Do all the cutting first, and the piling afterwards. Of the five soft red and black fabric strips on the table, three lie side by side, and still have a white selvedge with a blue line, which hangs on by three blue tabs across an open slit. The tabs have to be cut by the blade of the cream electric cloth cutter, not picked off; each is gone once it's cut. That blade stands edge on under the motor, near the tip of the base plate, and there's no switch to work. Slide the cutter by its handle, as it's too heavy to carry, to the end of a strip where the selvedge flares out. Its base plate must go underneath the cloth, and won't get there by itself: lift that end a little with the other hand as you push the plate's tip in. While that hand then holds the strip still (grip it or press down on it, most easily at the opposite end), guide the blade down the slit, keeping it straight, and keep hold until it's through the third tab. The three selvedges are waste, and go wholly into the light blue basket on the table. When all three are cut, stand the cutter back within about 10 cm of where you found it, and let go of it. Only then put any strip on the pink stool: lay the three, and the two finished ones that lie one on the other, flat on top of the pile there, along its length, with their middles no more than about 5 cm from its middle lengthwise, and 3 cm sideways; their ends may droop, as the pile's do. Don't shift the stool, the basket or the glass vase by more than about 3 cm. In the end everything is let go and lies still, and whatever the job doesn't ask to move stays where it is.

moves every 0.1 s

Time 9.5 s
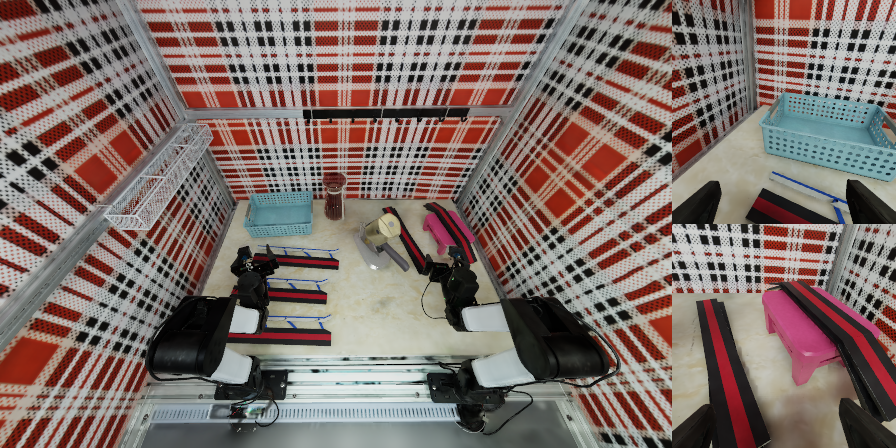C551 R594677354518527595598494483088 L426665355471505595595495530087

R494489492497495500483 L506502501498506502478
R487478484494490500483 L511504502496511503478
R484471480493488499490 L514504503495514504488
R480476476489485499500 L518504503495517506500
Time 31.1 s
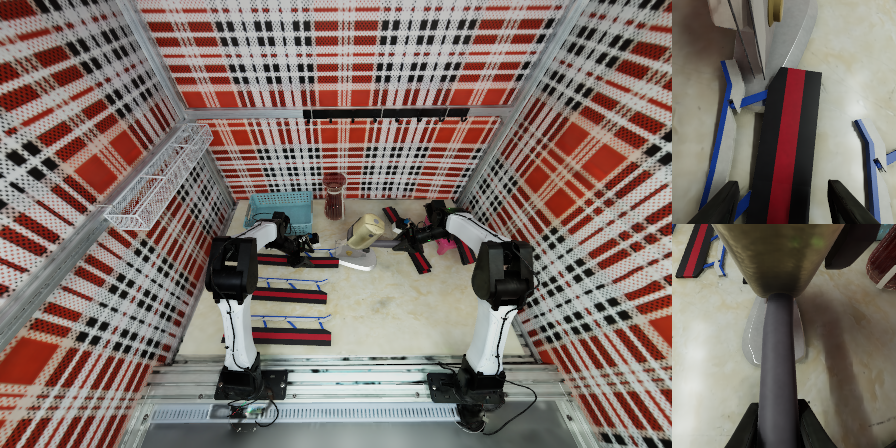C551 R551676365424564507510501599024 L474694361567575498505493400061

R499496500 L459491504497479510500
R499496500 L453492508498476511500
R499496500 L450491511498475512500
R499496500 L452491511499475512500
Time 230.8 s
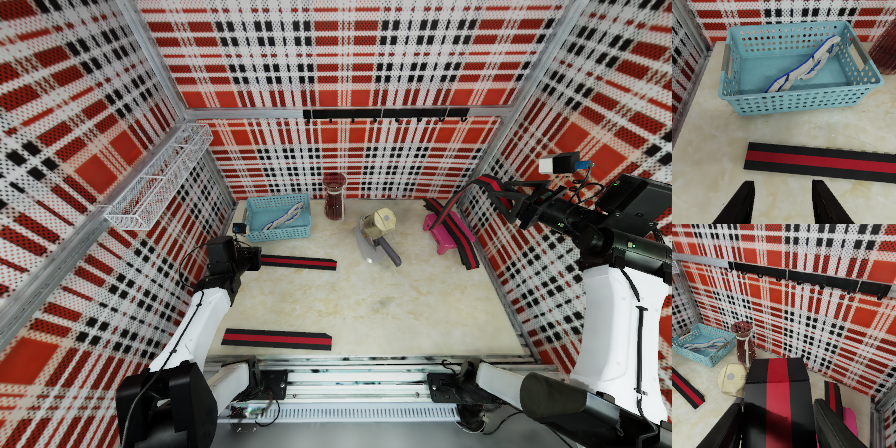C551 R593588346451518585587498550050 L427661353501559581600499499039

R536522527496512502490
R543523529497514503490
R536522526496511503490
R534523529496511503490
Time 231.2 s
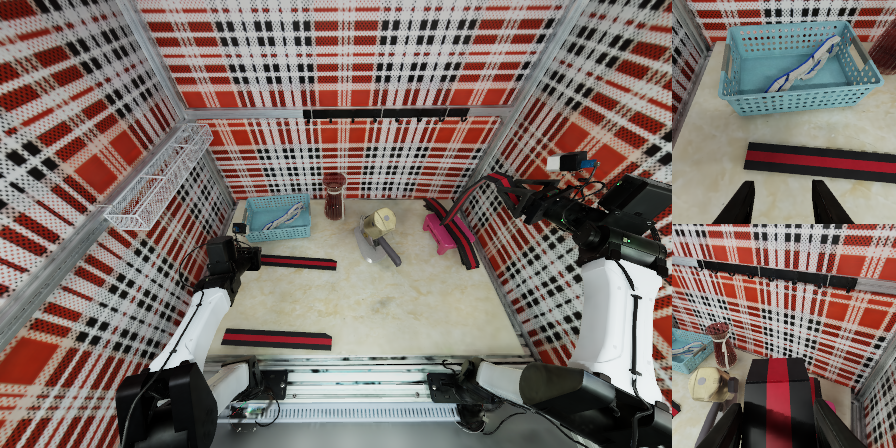C551 R603591352461518590592499540050 L427661353501559581600499499039

R534522532497511503490
R538523536498513502490
R532521530497511502490
R527521534497510502490
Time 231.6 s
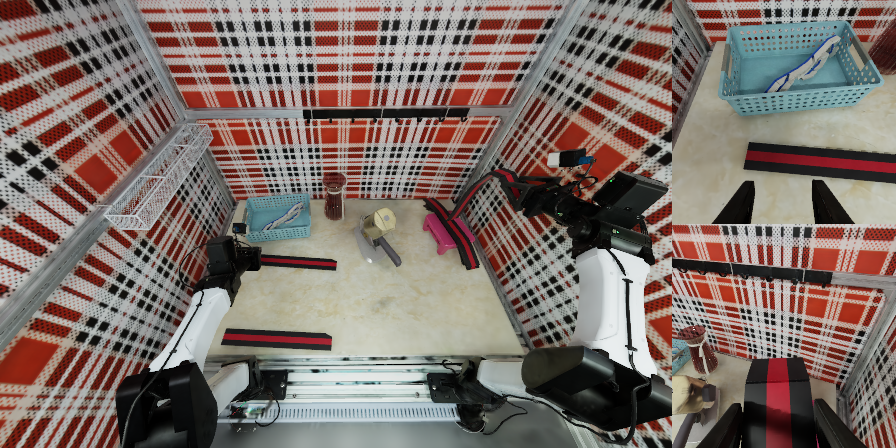C551 R611594360469518593595499531050 L427661353501559581600499499039

R523520539498510502490
R522520547499510502490
R516515538500508502490
R508510539501506501490
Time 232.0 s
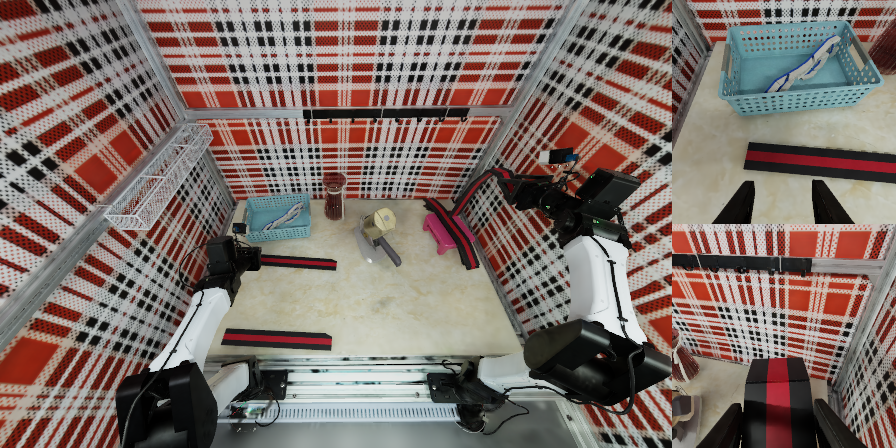C551 R617600370476520595597502524050 L427661353501559581600499499039

R503506541502505500490
R499506549502504500490
R501509540501503501490
R500513540500503501490
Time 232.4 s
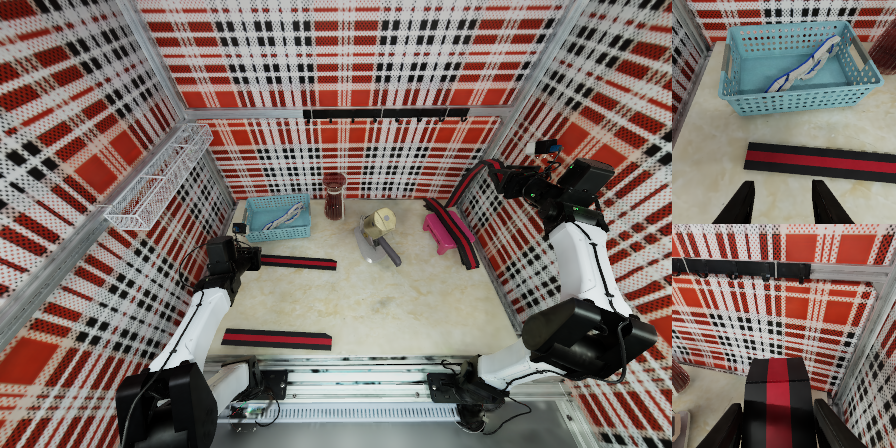C551 R617601382477518596597501523050 L427661353501559581600499499039

R499512541500503501490
R494509549
R494510539
R495514539
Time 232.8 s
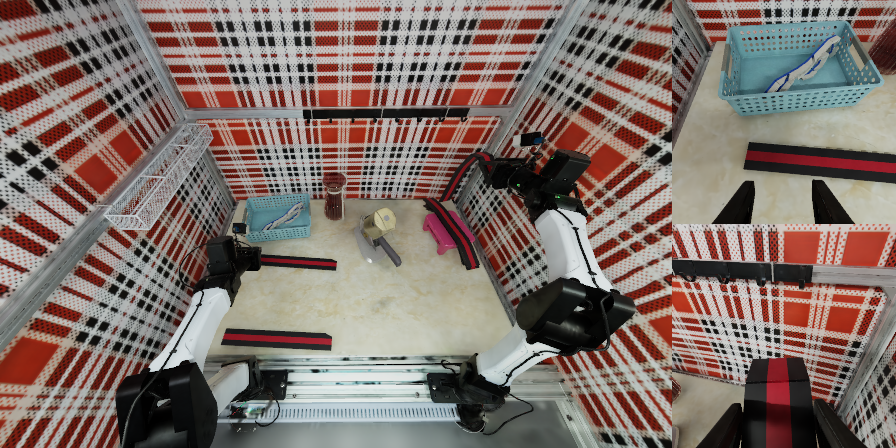C551 R615602393477517596597501523050 L427661353501559581600499499039

R496516541500503501490
R494515549
R494517539
R497531524
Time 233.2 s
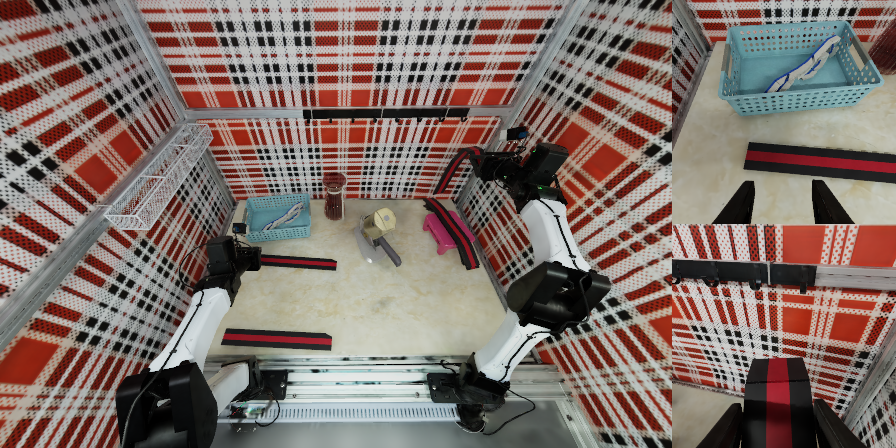C551 R613605404478516596597501523050 L427661353501559581600499499039

R501541509499502501490
R502538505
R502539496499502501490
R502528489
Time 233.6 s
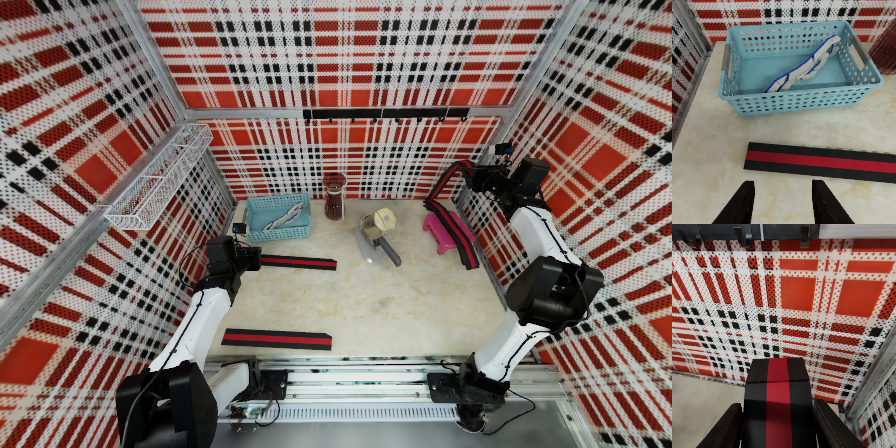C551 R613619405478520595597503522050 L427661353501559581600499499039

R501519487503502499490
R503518483502502498490
R506519479503502498490
R506517480502502498490
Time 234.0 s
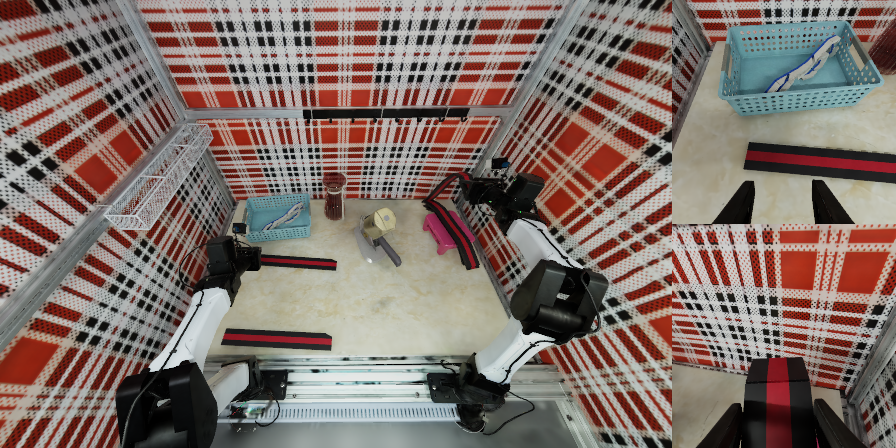C551 R614628399479522595598504521050 L427661353501559581600499499039

R505521478501501498490
R504523476501500497490
R502521478501499497490
R503522477500499497490
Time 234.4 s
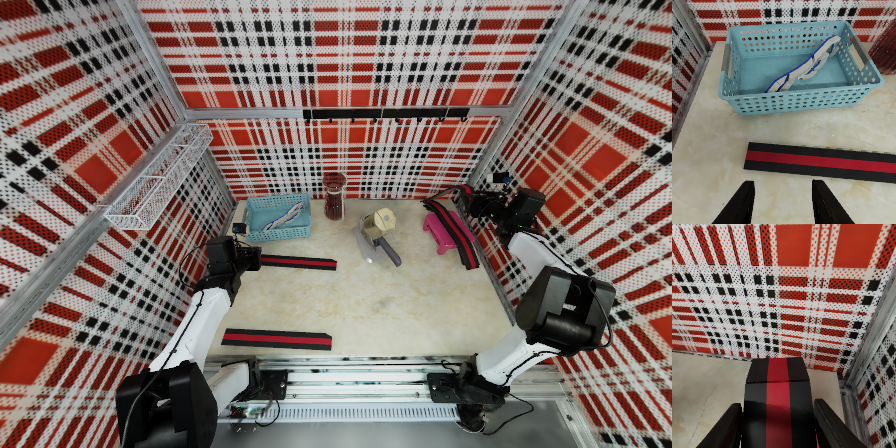C551 R616635392480523595598504519050 L427661353501559581600499499039

R503524475500499497490
R502522477500499497490
R502526476499499497490
R503528475500498497490
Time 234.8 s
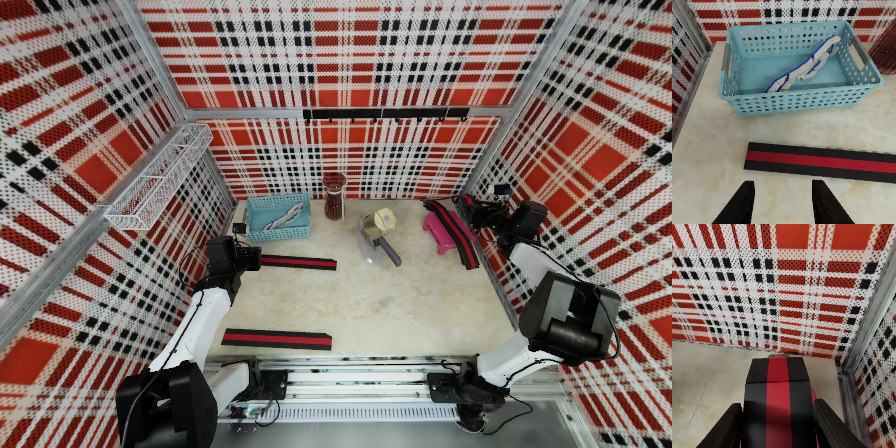C551 R617642385480525595598504519050 L427661353501559581600499499039

R501526478499499497490
R502529476499499497490
R501529475499498497490
R501526477499498497490
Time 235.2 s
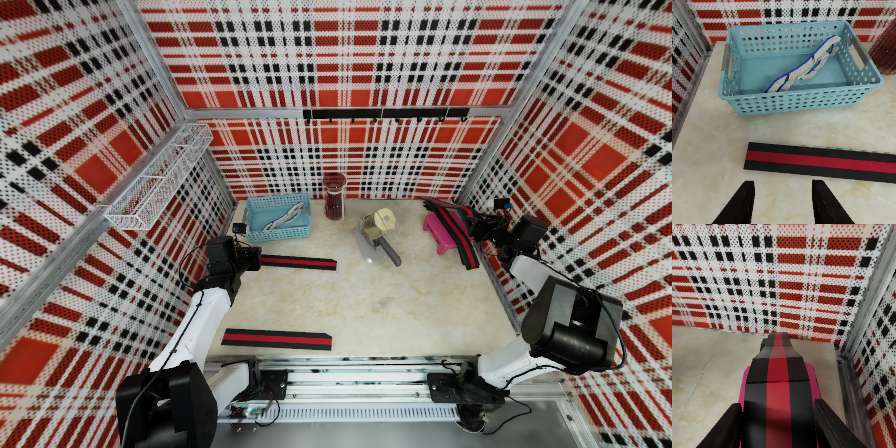C551 R619650378481527594598504519050 L427661353501559581600499499039

R502529476498498498490
R501531474498498497490
R500529477498499498490
R500531477497499498490
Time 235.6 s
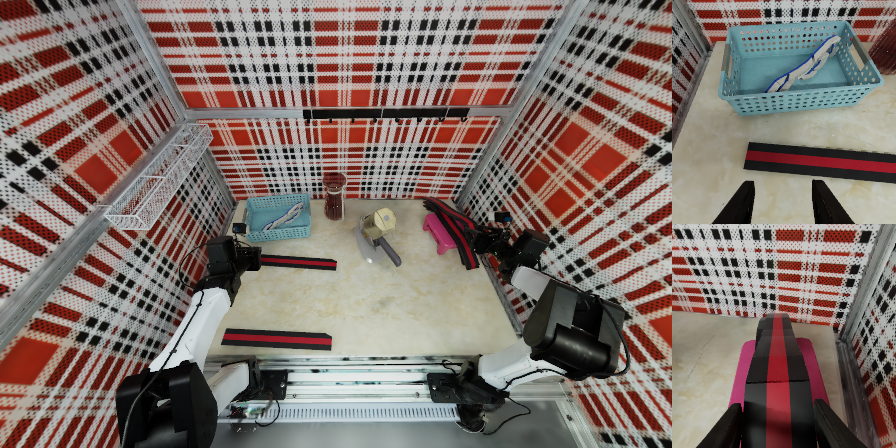C551 R620658371481530594598503519050 L427661353501559581600499499039

R499529479498498497490
R499530478497498497490
R498524483497498498490
R498520485497498498490
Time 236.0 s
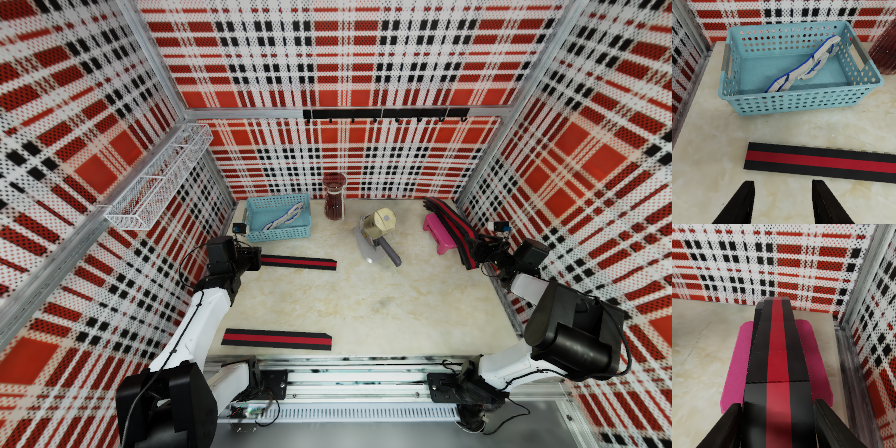C551 R622664366481532593598502519050 L427661353501559581600499499039

R497520486497498499490
R497522485497499499490
R496523485496499500490
R496521487497499500490
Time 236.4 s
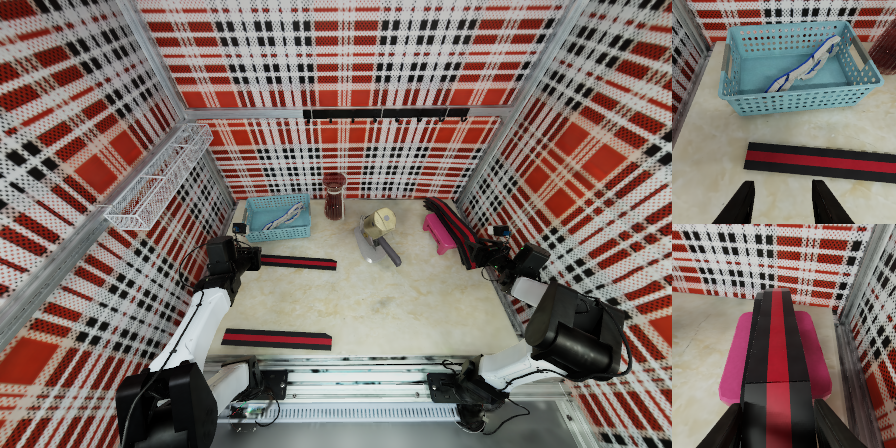C551 R622667363482533593598501519050 L427661353501559581600499499039

R496519488497498500490
R496519488497498500490
R496520488496498500490
R495521489496499500490
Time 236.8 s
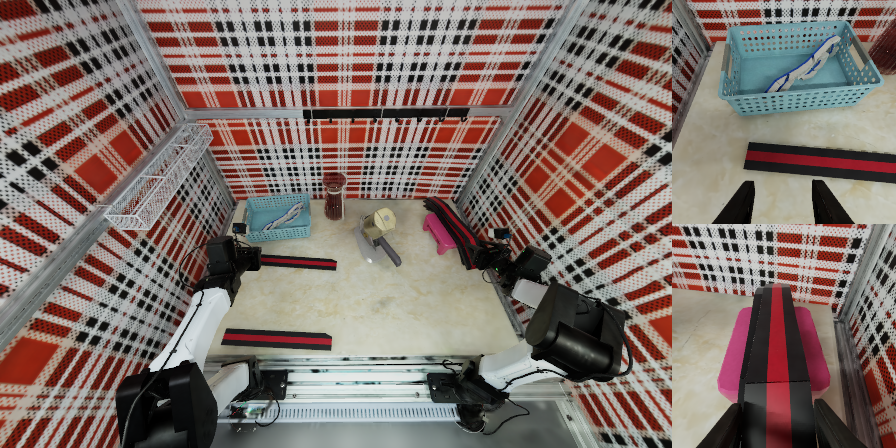C551 R623668362482533592598500520050 L427661353501559581600499499039

R494520490496499501490
R494518491496499501490
R495516492496499501490
R495516493496499501490
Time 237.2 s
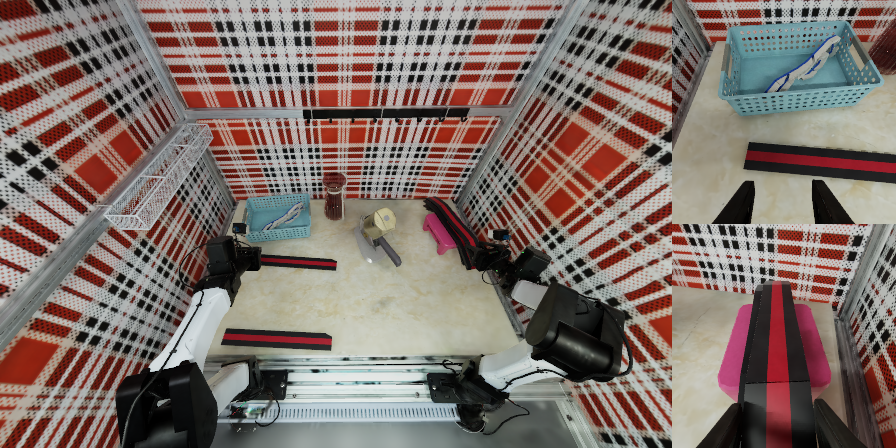C551 R623669361482534592598500520050 L427662353501559581600499499039

R495516493496499501490
R495514494497499502490
R496511496
R498507498
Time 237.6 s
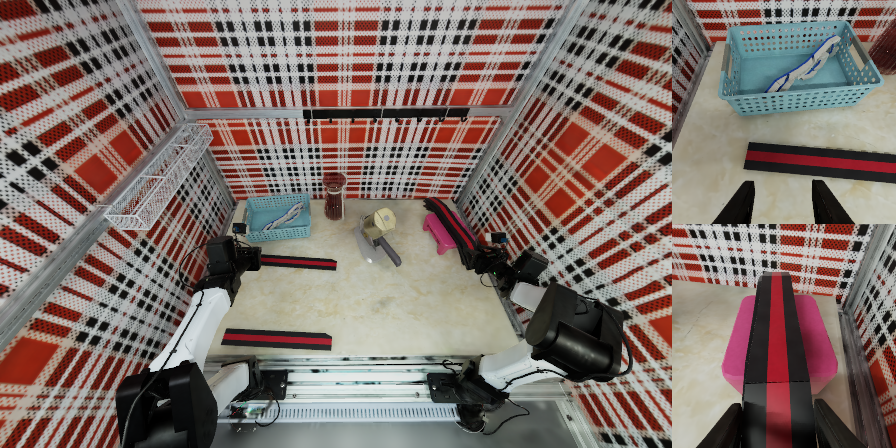C551 R622672360481536591598501520050 L427662353501559581600499499039

R499504499
R499503500
R499503500
R499502500
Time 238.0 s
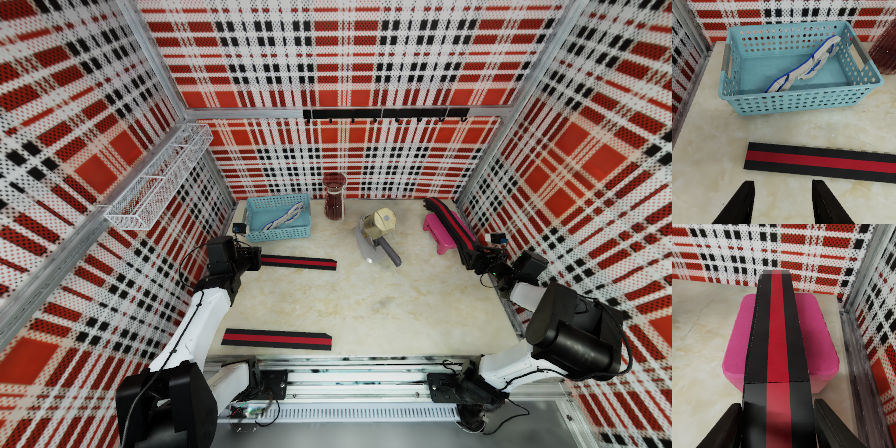C551 R621673360480536591598502520050 L427662353501559581600499499039

hold
hold
hold
R500500500500500500524 L505505502498508502530
R500500500500500500524 L509510503496515504530
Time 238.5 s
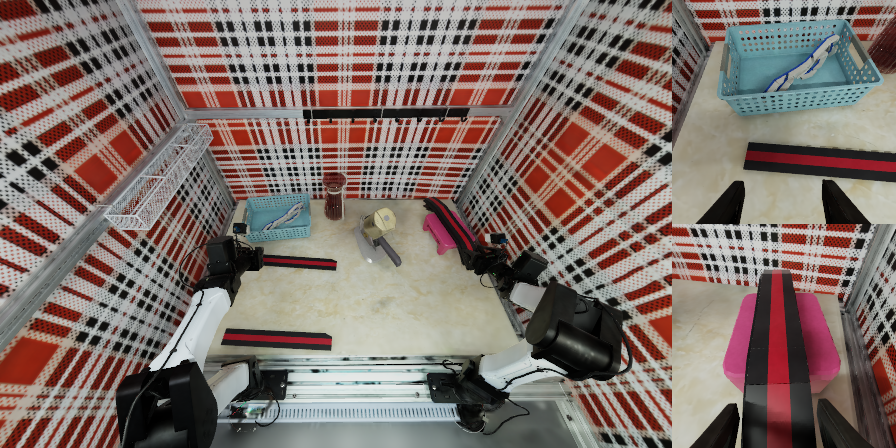C551 R621673360480536591598502521063 L427663353503560580600500496061

R500500500500500500517 L514515505494522506516
L516514506494526507500
R504494487 L516510506496527507500
R507488474 L517508505496527506500
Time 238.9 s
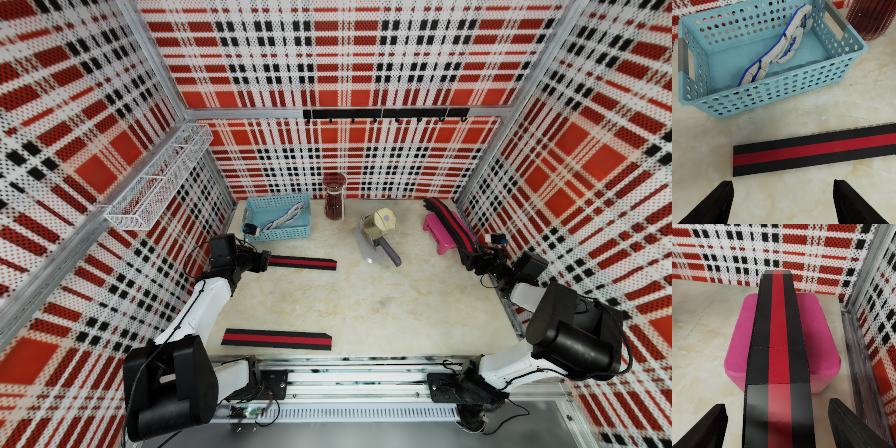C551 R622673358480536591598502521072 L431668355515566574597505475069

R507485471 L514506503497522504500
R502478467 L515507502497522504500
R495479464499497499500 L515509501496522504500
R493485465497497501500 L513508501497520503500
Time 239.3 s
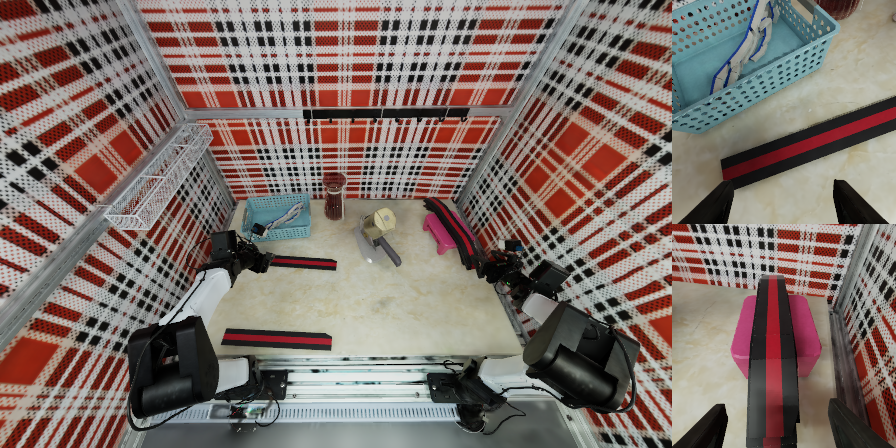C551 R625666348482534592598499519072 L434672356526570567590509456069

R478491472495494500500 L513508501496520503500
R463498479493492501500 L513507500496520503500
R452502481492491501500 L513508501496520503500
R462502486493493501500 L511506499497515502500
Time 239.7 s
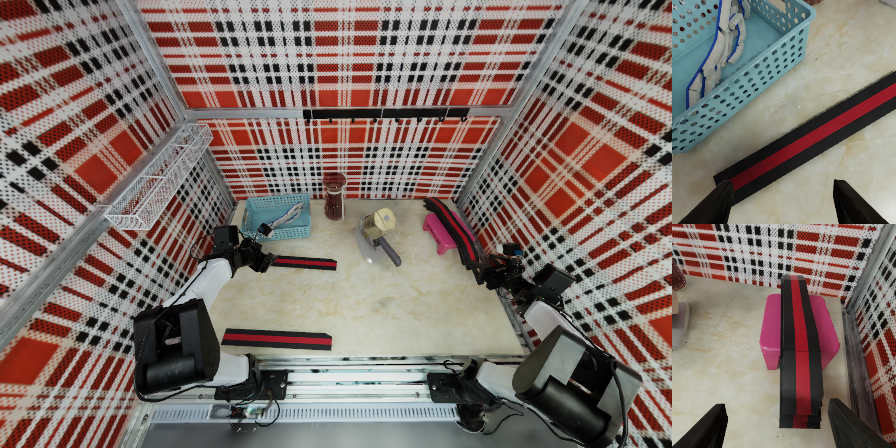C551 R616662342476537590597499526072 L436674358533573560581511442069

R464503488493494500500 L512507497497515501500
R464505489492495499500 L513507497496516501500
R455506489491494498500 L514508500496518501500
R466504490493496498500 L513506499496515501500
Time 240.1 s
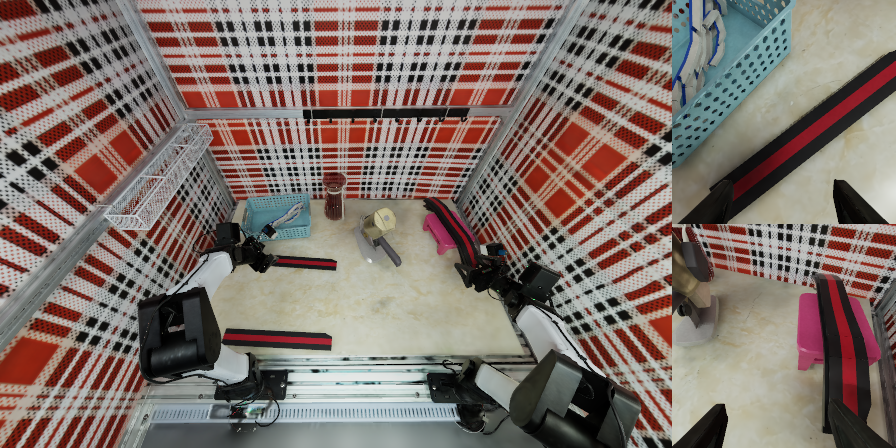C551 R603662340469541586594498535072 L437677359536576553573512433069

R469504490492497498500 L514507497496516501500
R467506489491498498500 L515507496495517501500
R459506488491496498500 L516509498495519501500
R469505489492498499500 L514508496495516500500
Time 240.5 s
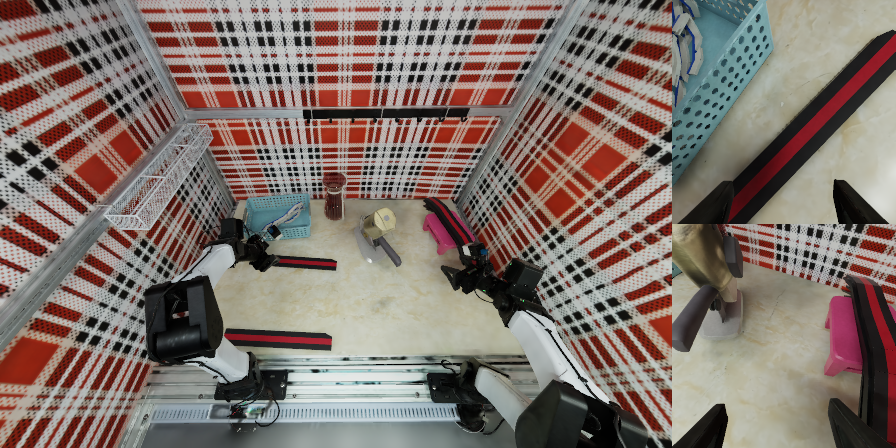C551 R590661338463545581590496543072 L439679360540580546562513423069

R472506490491499499500 L515509495494516500500
R469506490491499499500 L515508494494517500500
R460504489491497498500 L516509496494518500500
R472502491493499499500 L514508494494515499500
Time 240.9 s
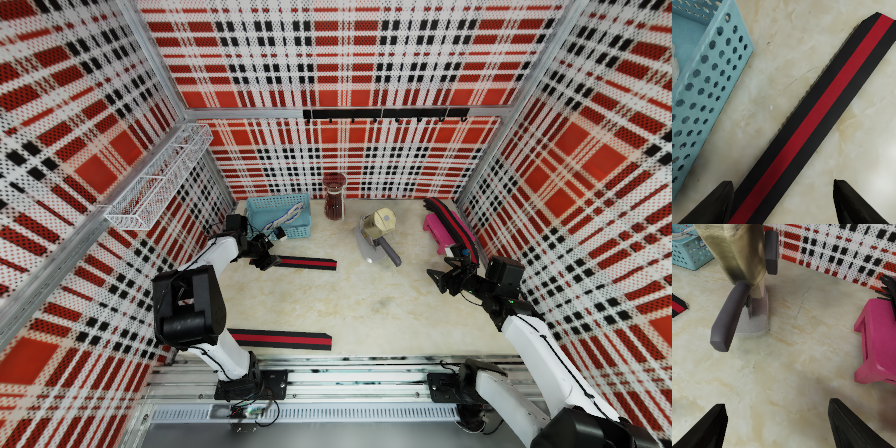C551 R577662336457550575586497551072 L441682361542583537551512415069

R475502491492501498500 L514509493494515499500
R472501492492501498500 L515509493494516500500
R463498491493498497500 L516510495493518500500
R475494495496500498500 L514508493494515499500
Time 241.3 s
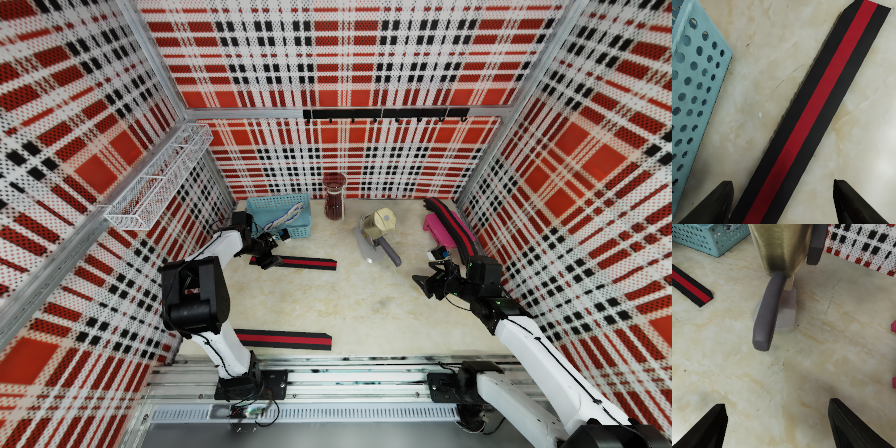C551 R565665333453557568582500557072 L444684362544585529538511408069

R477491497497501497500 L513509492493515500500
R473490496497500497500 L513509490492515500500
R464490494497497497500 L514511493492517501500
R475491497497499498500 L511510491492514501500
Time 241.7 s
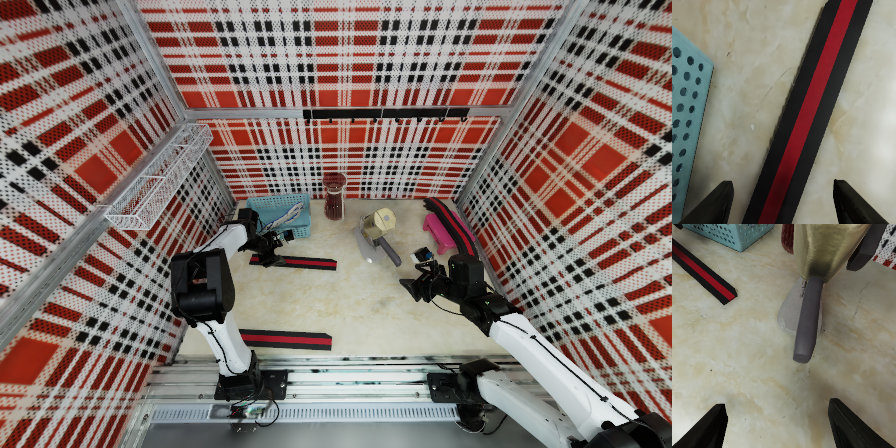C551 R554665330450560562577499563072 L446687363546587520525510404069

R477494496497500498500 L510511489492514502500
R473495493498498498500 L510511489491515502500
R464496489498495498500 L511512491491517502500
R474494493499497499500 L510511490491514501500
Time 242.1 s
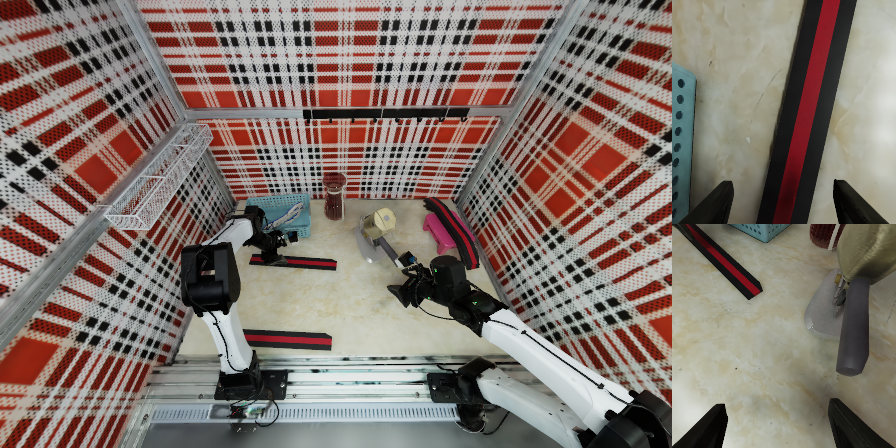C551 R543667326446564555572501570072 L448689365545589512511508401069

R476494494500497499500 L509512487491514502500
R473494491501495500500 L509511486490514502500
R464495487501492500500 L510512489490516503500
R471492492502494501500 L509510488491513502500
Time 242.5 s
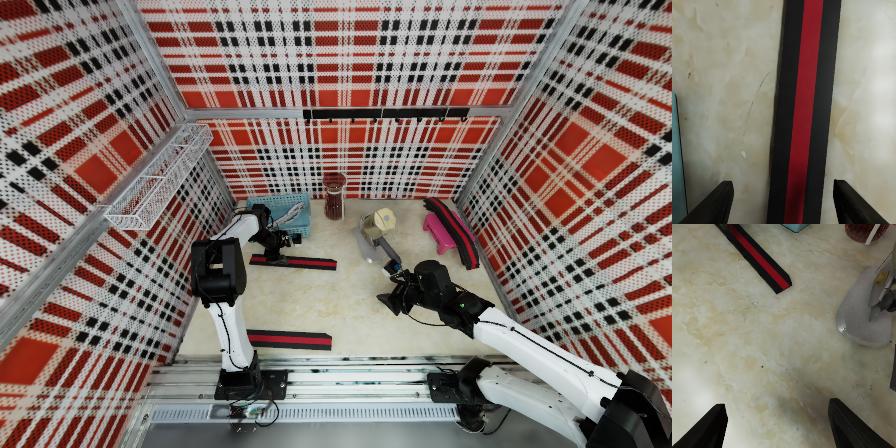C551 R534671320443568546564502577072 L450692366542591504498506400069

R473493492503494501500 L506508485491509501500
R471494490504492502500 L503504483492505500500
R464497484504489503500 L502502486493503499500
R472497489503492502500 L503502487493502499500
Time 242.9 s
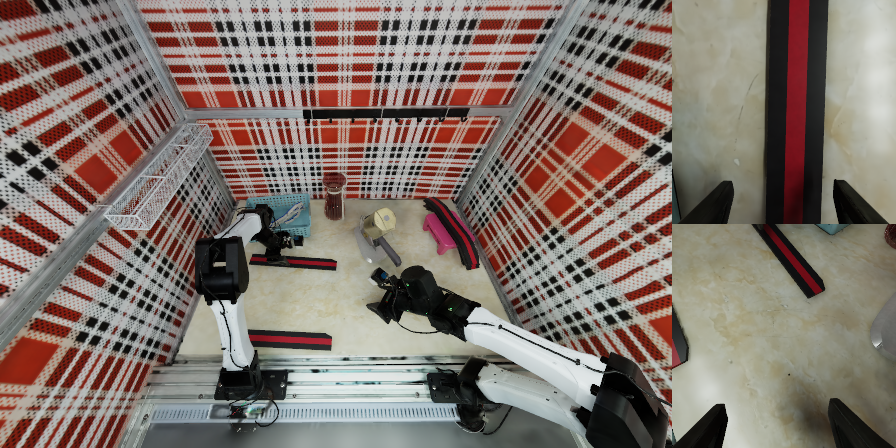C551 R525673315438568539555501584072 L451693365540591500493504400069

R474500487503492502500 L503502488493502498500
R473504483502490502500 L503502489494501498500
R468508477502487502500 L503502492495501498500
R476507482502490502500 L503500494497500499500
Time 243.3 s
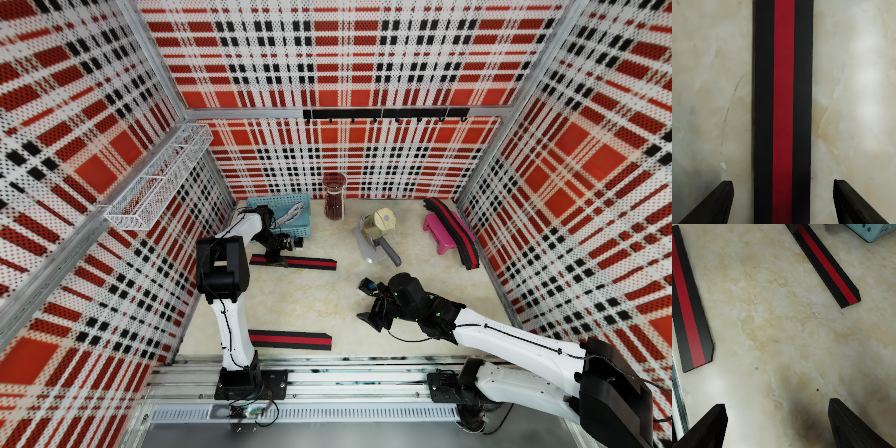C551 R517676308433568531544502590072 L451694362541591495492499400069

R475507481502489502500 L503500497
R472506480502488503500 L503499500
R466509474502485502500 L502499501
R474506480502488502500
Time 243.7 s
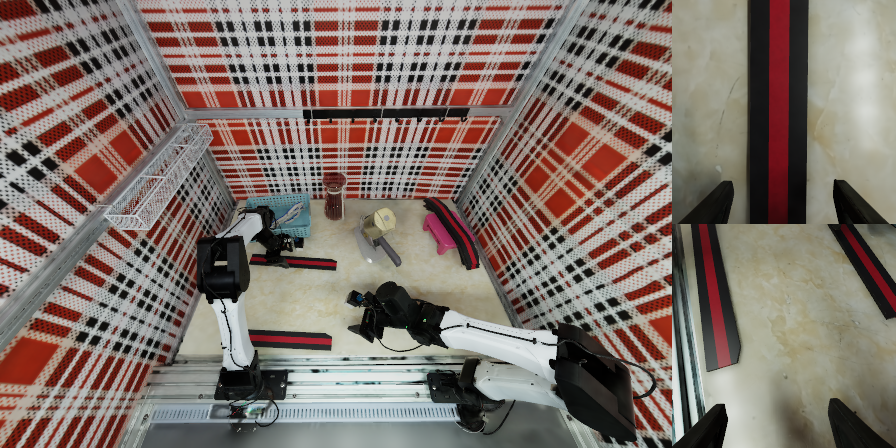C551 R508681301430568521532503595072 L451694362541591494491498400069

R473504480503488503500
R471504480503487504500
R467506476503485503500
R471503480503487503500
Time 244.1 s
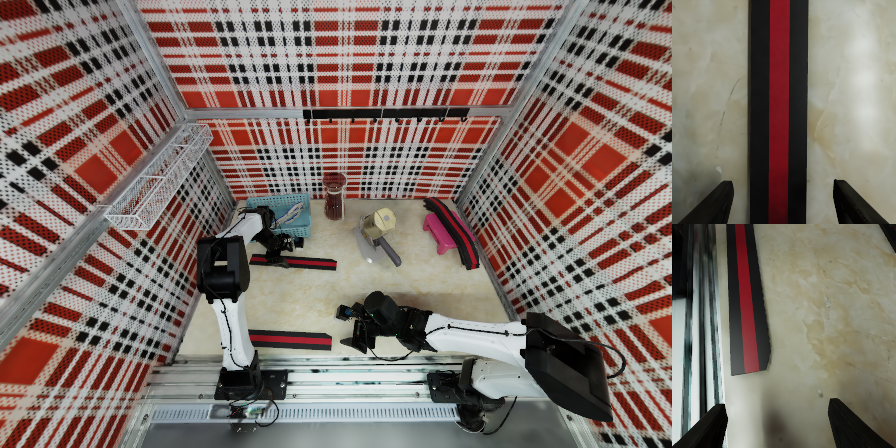C551 R502687294429569511519503598072 L452693362541591494491498400069

R472499488503490504500
R471495495504493506500
R471495498504495506500
R475495498504496505500
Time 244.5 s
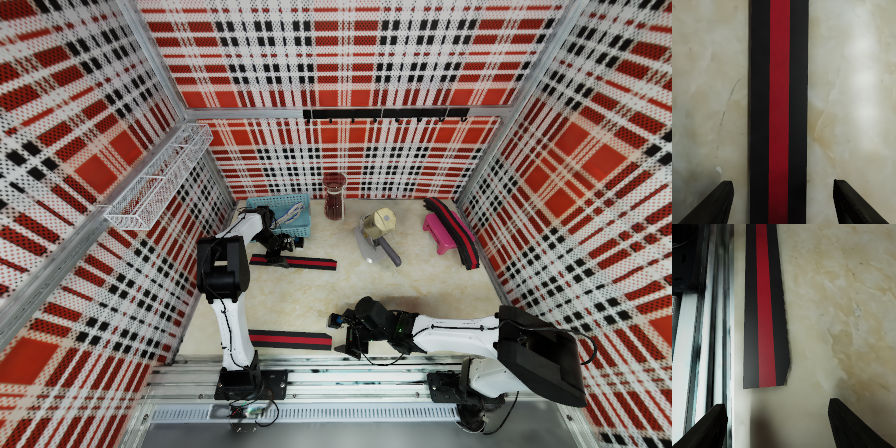C551 R496691291428569506512503599072 L452693362541591494492498400069

R477493499503497505500
R479491500503497505500
R481492500503498504500
R482493499503498504500
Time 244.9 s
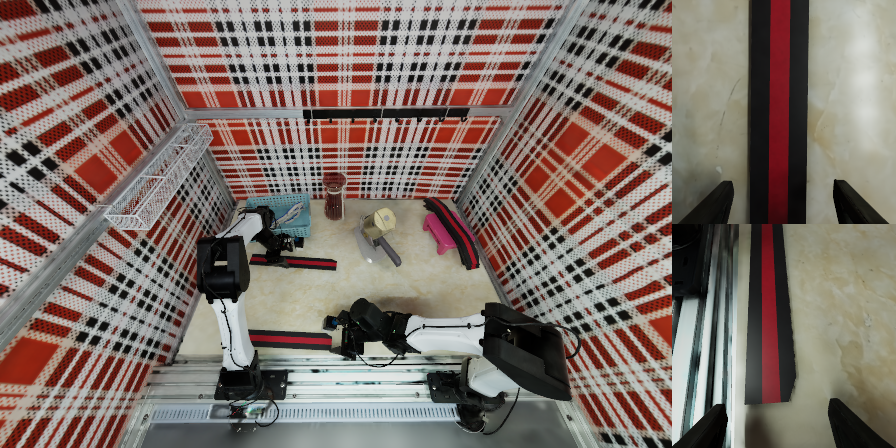C551 R493693290427568505509503600072 L452693362541591494492498400069

R482494499503498504500
R483494500503498503500
R485492501502498503500
R487490501503499503500
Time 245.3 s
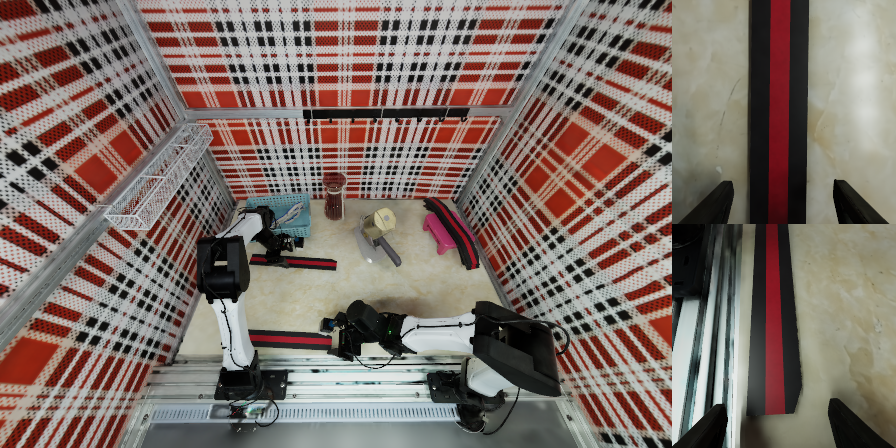C551 R491694289427568504508503600072 L452693362541591494492498400069

R489489501503499504500
R490490501502499503500
R491491501502499503500
R492492501502499502500
